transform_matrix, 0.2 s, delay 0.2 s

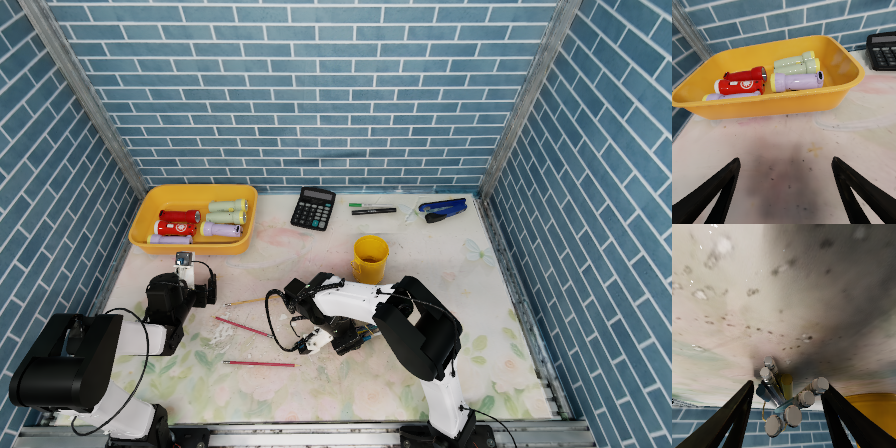R 239 -107 19, 13 -37 -92, 93 36 -1, 68. L 382 303 63, 90 4 -44, -2 -99 -13, 94. Camera -124 -62 888, 64 -1 -77, -1 -100 0
right matrix: -0.334 0.933 0.130 0.239 0.856 0.358 -0.372 -0.107 -0.394 -0.013 -0.919 0.019; gripper: 0.068
left matrix: 0.445 -0.016 0.896 0.382 -0.123 -0.992 0.043 0.303 0.887 -0.129 -0.443 0.063; gripper: 0.094

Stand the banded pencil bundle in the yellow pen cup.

right matrix: -0.329 0.936 0.122 0.235 0.859 0.351 -0.373 -0.109 -0.392 -0.018 -0.920 0.013; gripper: 0.067
left matrix: 0.444 -0.016 0.896 0.382 -0.123 -0.992 0.043 0.303 0.887 -0.129 -0.443 0.063
